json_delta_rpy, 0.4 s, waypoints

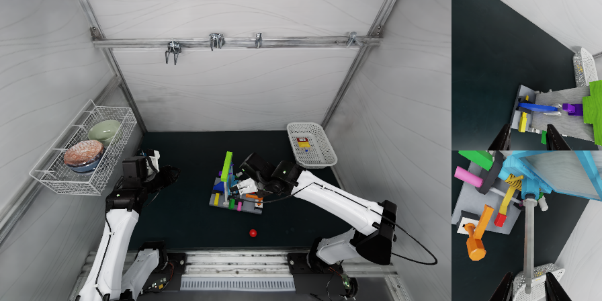R 247 -77 228, 54 8 -84, 78 32 54, 29. L 264 242 256, 72 -40 -57, 4 -79 61, 36. Camera -134 37 862, 65 1 -76, 0 -100 -1

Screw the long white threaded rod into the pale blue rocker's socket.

{"right": {"position": {"x": 0.2, "y": -1.1, "z": 3.2}, "rotation": {"roll": 0.3, "pitch": 0.3, "yaw": 0.1}, "grip": 0.31}, "left": {"position": {"x": 0.1, "y": 0.0, "z": -0.2}}}
